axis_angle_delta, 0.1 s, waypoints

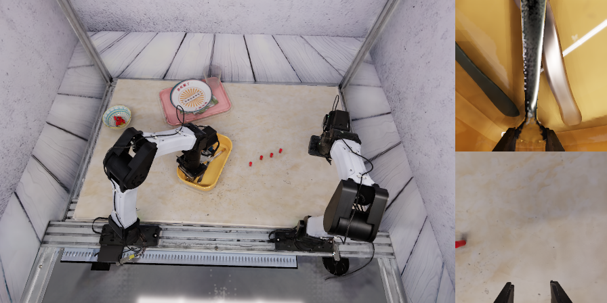R 315 -369 121, 41 -8 -91, -19 -98 0, 29. L 232 114 23, -16 15 -98, -66 -75 0, 23. Camera -165 -37 951, 48 1 -87, 3 -100 1

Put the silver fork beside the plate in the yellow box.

right position: 0.1 0.0 0.1; rotation: 0.12 -0.90 0.43 0.3; gripper: 3.0
left position: -0.1 0.1 0.0; rotation: 0.65 0.47 0.59 0.5; gripper: 1.9
